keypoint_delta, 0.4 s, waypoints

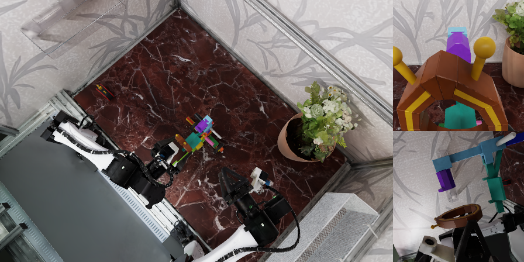R 85 810 42, -55 14 82, -13 96 -25, 46. L -49 837 131, 70 22 68, 69 1 -72, 67. Camera 1166, 0 98 21, 100 0 0

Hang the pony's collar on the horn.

R500500500500503499500494501 L511502503468493536522495475
